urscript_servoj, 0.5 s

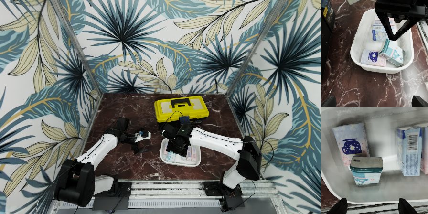R joints 57 95 74 -65 1 74, 170 -43 118, 3 6 -100, -29 -96 -7, 60. L joints -13 73 42 -36 54 67, 217 117 142, 4 -84 -54, -100 -1 -5, 88. Camera -109 59 880, 63 -2 -78, -1 -100 2
servoj([0.9967, 1.6559, 1.2981, -1.1340, 0.0139, 1.2932]) # right
rq_move(85) # right
servoj([-0.2224, 1.2794, 0.7314, -0.6269, 0.9388, 1.1681]) # left
rq_move(6) # left

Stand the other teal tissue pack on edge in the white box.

servoj([1.0316, 1.7438, 1.2892, -1.0579, 0.0052, 1.3473]) # right
servoj([-0.2084, 1.2495, 0.7232, -0.6473, 0.9945, 1.2115]) # left
rq_move(5) # left
